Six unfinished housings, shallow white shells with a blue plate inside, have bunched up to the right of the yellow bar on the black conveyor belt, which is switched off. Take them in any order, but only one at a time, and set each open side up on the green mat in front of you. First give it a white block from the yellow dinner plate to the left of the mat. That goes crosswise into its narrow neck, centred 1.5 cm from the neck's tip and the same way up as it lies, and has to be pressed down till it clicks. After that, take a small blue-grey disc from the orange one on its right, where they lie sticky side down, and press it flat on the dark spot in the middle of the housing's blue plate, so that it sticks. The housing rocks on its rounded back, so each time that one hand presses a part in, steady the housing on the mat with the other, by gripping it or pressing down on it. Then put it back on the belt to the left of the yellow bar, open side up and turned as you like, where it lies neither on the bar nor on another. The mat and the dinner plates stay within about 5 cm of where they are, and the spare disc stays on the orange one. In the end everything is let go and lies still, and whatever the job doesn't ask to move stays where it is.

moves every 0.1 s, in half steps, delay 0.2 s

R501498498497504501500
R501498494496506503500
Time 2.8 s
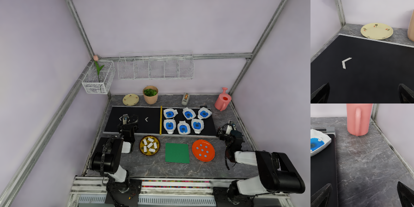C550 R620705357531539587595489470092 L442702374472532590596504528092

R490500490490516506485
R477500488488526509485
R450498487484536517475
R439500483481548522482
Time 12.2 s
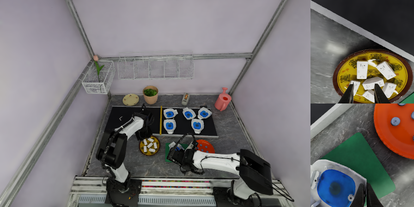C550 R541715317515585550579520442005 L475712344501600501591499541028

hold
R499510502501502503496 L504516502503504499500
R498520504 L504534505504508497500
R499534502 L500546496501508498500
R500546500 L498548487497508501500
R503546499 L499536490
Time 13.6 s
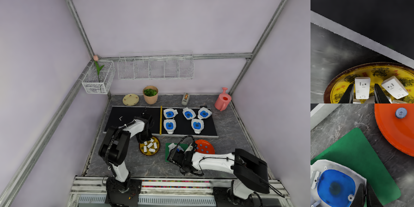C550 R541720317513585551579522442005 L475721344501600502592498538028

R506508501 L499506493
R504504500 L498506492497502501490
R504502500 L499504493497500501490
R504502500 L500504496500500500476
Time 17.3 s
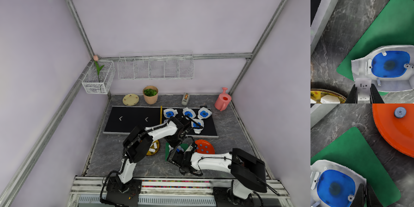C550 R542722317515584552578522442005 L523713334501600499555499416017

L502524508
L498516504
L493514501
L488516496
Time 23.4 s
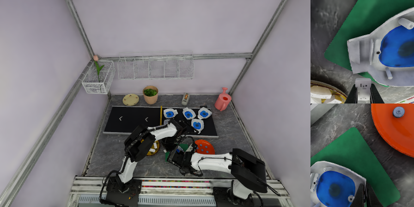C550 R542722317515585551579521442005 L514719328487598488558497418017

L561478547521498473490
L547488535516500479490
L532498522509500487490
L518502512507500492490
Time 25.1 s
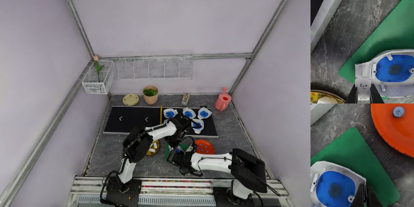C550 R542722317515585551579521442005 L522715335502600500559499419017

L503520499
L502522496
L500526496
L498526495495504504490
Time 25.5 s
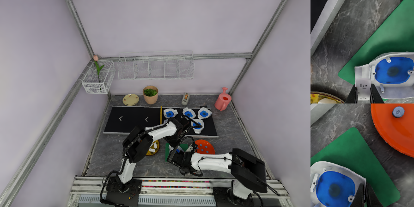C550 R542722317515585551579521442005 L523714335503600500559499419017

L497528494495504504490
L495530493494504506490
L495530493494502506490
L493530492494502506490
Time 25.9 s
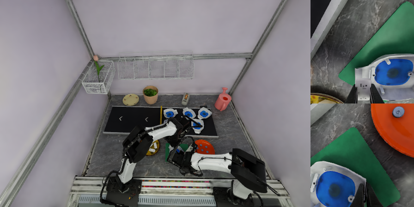C550 R542722317515585551579521442005 L524714336504600501559499419017

L493528492494504506490
L493526492494504506490
L494526490494504506490
L494524490495502504490
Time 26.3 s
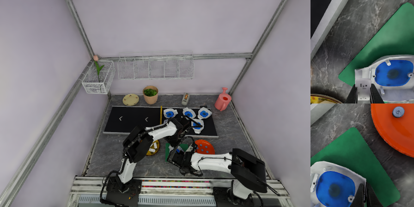C550 R542722317515585551579521442005 L524715336504600501559499419017

L495516493
L497508494
hold
hold
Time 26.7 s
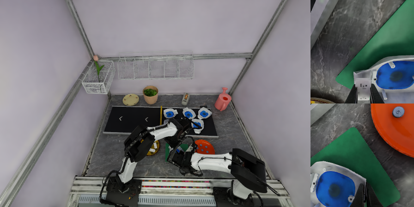C550 R542722317515585551579521442005 L523718335501600499558499419017

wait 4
L500502500
L502504501
L503510499
L501514498
L501514498
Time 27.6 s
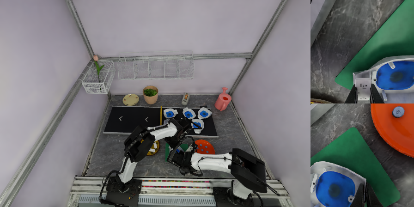C550 R542722317515585551579521442005 L523718335501600499558499419017

L502510501
L490530493494500506490
L478554481491500513490
L465572472485500519490
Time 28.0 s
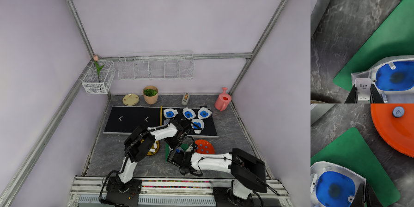C550 R542722317515585551579521442005 L523719334501600499558499418017

L452590463481500526490
L439606453475500534490
L427616445470500538490
L421618439469500540490
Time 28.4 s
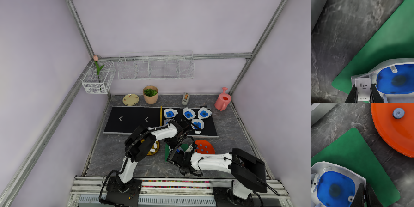C550 R542722317516584551579520442005 L523721334501600499558499418017

R496502500 L416620436468500542490
R496502500 L416618436469500540490
R496502500 L418618437469500540490
R496502500 L439592453477500531490
R496502500 L458566468484500521490
R496502500 L475540480489500512490
R496502500 L489520492494500506490
R496502500 L497514496496500503490
R496502500 L505504503501500498490
R496502500 L504504502
R496502500 L504506502
R496502500 L504506502
R496502500 L504506502
R496502500 L504506502
R496502500 L504506502
R496502500 L504506502
R496502500 L502506501
R496502500 L504506502
R496502500 L504506502
R496502500 L504506502
R496502500 L504506502
R496502500 L504506502
R498502499 L502502501500500500514
R500504500500500500496 L500500500
hold
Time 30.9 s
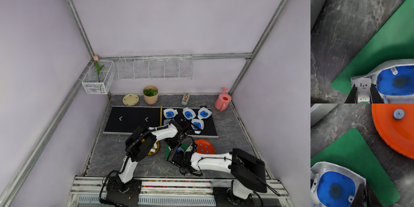C550 R542721317516584551579520442005 L523721334500600499558499418018

L500500500500500500491
L500500500500500500491
L500498500500500500494
L500490500
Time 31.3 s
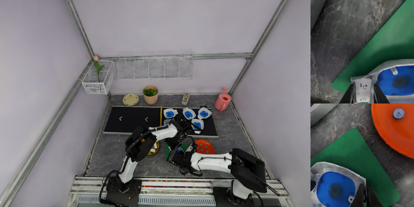C550 R542722317516584551579521442005 L523721334500600499558499418024

L500480500
R498502499500500500522 L502468501
R498500499500500500522 L502456501
R496492503502500501515 L505434503
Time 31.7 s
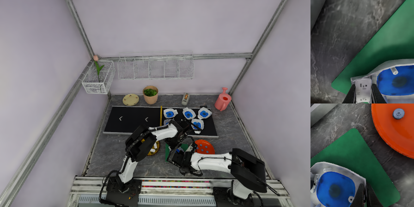C550 R542722317516585551579520442007 L523721334500600499558499418021

R492482502 L506414506
R489472503 L504422505504496493500
R488462505 L500436504506494489500
R482428508503498506500 L481454501506484485500
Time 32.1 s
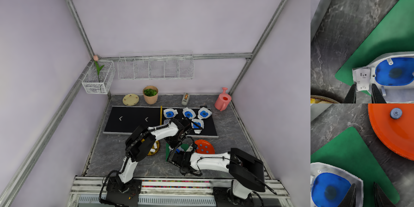C550 R543723317518585550579518442025 L523716334499600498557499418021

R474394515507498508500 L467466503507474479500
R477390522511498513500 L448472499510458469500
R488398526513496514500 L440470511516444461500
R538428523507494513500 L449466515526430452500
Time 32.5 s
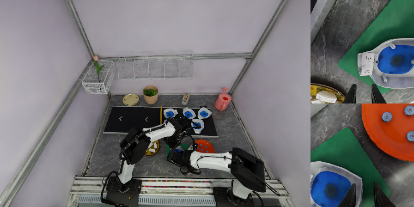C550 R544717316520586546580513441025 L517713332503600499563497423021

R570448522501492512500 L462464520533422447500
R600460522488496518500 L482466520541408445500
R599462526479498527500 L494466524547396443500
R575464529467502539500 L523466521554392447500
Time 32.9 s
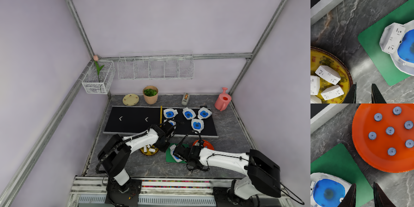C550 R555713317521589541578510439025 L505712329517598511582492444021

R554466527457502545500 L543464517557392449500
R523468528448506554500 L565466515553404456500
R501462537444512561500 L568468516549414460500
R482472547453512561500 L558482522539432469500
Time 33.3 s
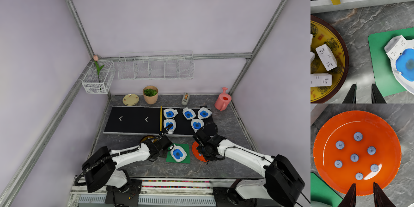C550 R574713319511598515568504427025 L506712324523589540597485479021

R475486546463512555500 L548492524531448476500
R474502531480506541500 L534484530523464478500
R475512530494502528500 L522478530518474480500
R480502525507498517500 L515472526514482483500
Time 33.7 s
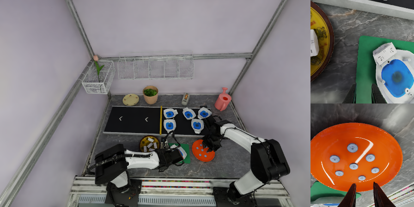C550 R577714325484597484556495417025 L513716322516581557598480501021

R485496528513496509500 L514474521512488486500
R490488531518496505500 L513476518510492490500
R492486532517496502500 L511478517509492491500
R495486531518496501500 L509478516508494493500
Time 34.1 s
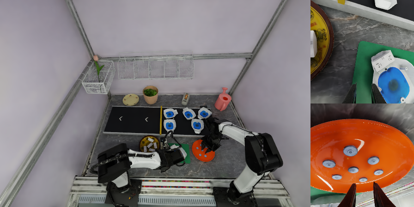C550 R575718324476594476555493417025 L514716323515578560597475507021

R496486532518496501500 L508480515508494493500
R496484532518496501500 L509480514507496495500
R496486532518496501500 L509482509506496494500
R495484529516498500500 L508486507505498496500
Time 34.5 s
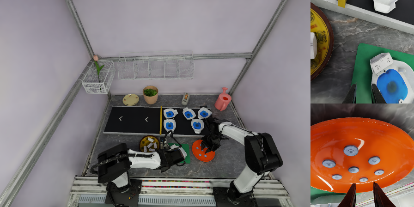C550 R575718324475594476555494417025 L515715324515577562596474508021

R497484526514498499500 L503492504
R498484521512498499500
R500486516510500499500
R500492509
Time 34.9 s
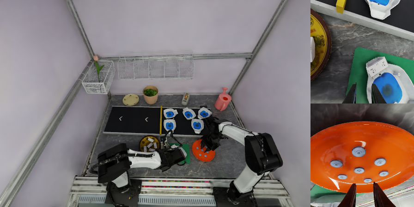C550 R575717326474594480556497417025 L516713325516575564596472509021

hold
hold
hold
hold
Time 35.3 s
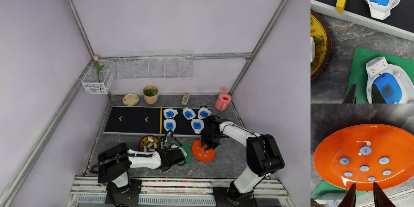C550 R575716328475595483556500417025 L516713325516575564596472509021

hold
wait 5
R497514501502500501500 L509510500499502497500
R495528502 L520518502498504495500
R496536498 L519528499
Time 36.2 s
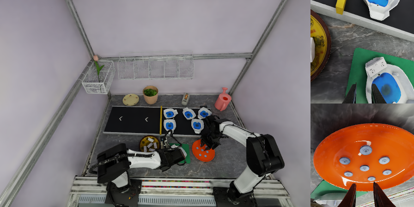C550 R574716328475595483556500417025 L516713325516575564595471509021

R499546488496500500500 L514544496496504503500
R502542483491500500500 L506548494496504507500
R504534484492500498500 L501544494496504507500
R504530484492500498500 L499538493495504504500
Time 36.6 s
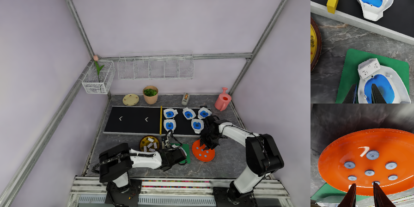C550 R574719329475596486556503417025 L519714326519573565594468508021

R505530482492500498500 L499536493495504504500
R506532481490500497500 L498538492496504507500
R507532479490500497500 L494538490495504509500
R507528479490500497500 L492534489495504509500
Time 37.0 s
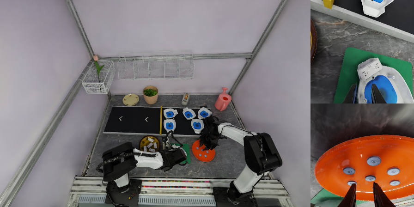C550 R574721329475596486556503417025 L520716327520573565594467508021

R506524481492500498500 L491530491496504507500
R506522481492500498500 L491526491496504507500
R506520481492500498500 L491526491496504507500
R506520481490500497500 L491526491495504509500
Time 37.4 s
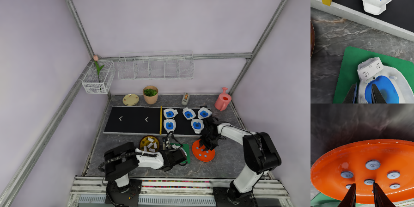C550 R574722329475596486556502417025 L520717327519573565594467508021

R506520481490500497500 L491526491495504509500
R505516482492500498500 L493524492496504507500
R503512486 L495516493495502504500
R502510488 L500506496
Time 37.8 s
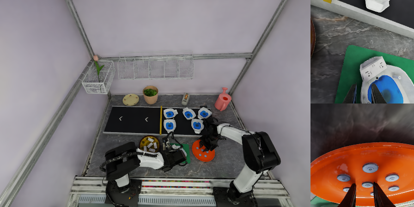C550 R574723328475596484556501417025 L519719326518574565595470508021

R502510488
R502510488
R502510488
R502510488
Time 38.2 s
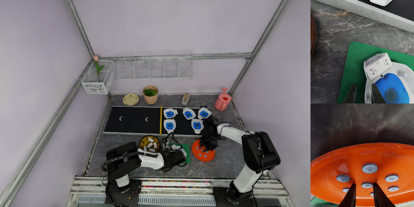C550 R574723328475596484556501417025 L519721326518575563595471507021

R502510488
R502510488
R502510488
R502510488
R502510488
R502510488 L504496502
R502510488 L502496501
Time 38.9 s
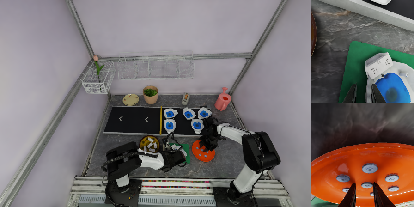C550 R574723328475596484556501417025 L519721325518575563596471507021

R502510488
R502510488
R502510488
R502510488496500500485 L500498500501500498478
R502510488496500500485 L500498500501500498478
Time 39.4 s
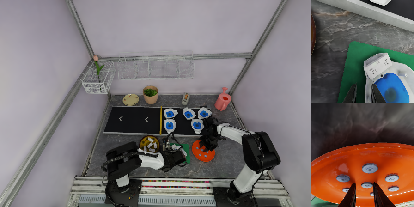C550 R574723328475596484556501417025 L519721325518575563596471507021

R500510491496500500492 L500498500501500498494
R501510494
R501504494 L500500500
R502500492 L502500501
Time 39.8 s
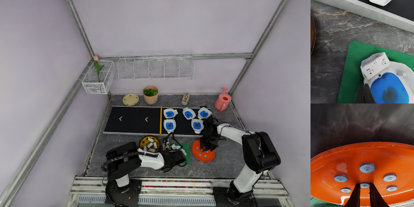C550 R574723328476596483556500417014 L519721326518575563595471508002

R502466492498500499506 L504502500
R501432494 L506502501
R494416494 L506502501
R484404505502504501500 L506502501
R448426504506504501500 L506502501
R418450492504506500500 L506502501
R371466482506504501500 L504502500
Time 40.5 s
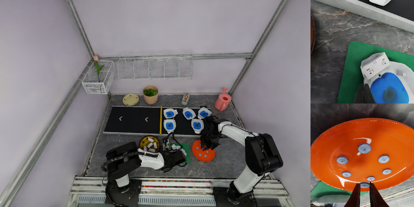C550 R573716327476595481556498417014 L519721325518575563595471507002

R339468486510504503500
R331472497512506507500
R336480505511506508500
R379496510508508507500
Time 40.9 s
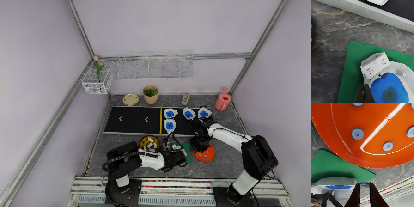C550 R553713321480596481561497421014 L520721326519575564595470507002

R412502512508508507500
R453500516506508506500
R474494518506508506500
R482486520506506506500
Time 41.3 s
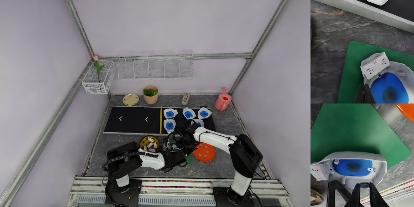C550 R535715319480596482562499421014 L520721326519575564595470507002

R483482518506504506500
R487482516506502506500
R487482516506500506500
R487482516506500506500
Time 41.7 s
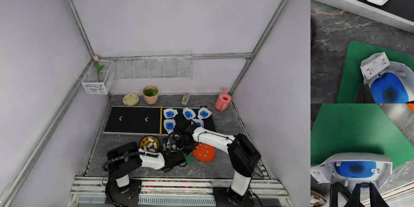C550 R534716319479596483559499420014 L520721326519575564595470507002

R488484514506500506500
R490486510
R495492504
R498494504
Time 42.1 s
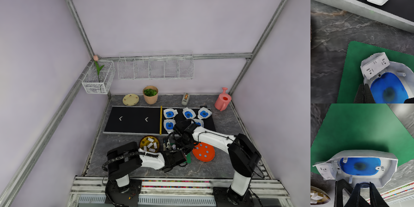C550 R533715321477596485559501419014 L520721326519575564595470507002

R499494502
R499494502
R499494502
R499494502
R499494502
R500496500
R500496500
R500496500
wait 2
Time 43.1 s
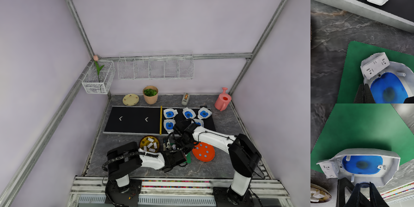C550 R533714321477596486559502419014 L520721326519575564595470507002

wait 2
R497516505496500498500
R496530512496500495500
R496540512496500495500
R502554505492500493500
R507548499492500493500
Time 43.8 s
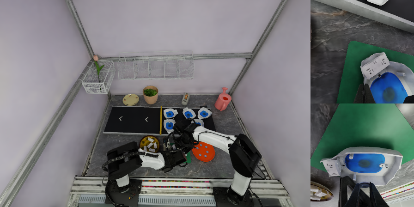C550 R531715322476596486559503419014 L520721326519575564595470507002

R506538497494500494500
R507532495494500494500
R509534491494500494500
R512536491492500493500
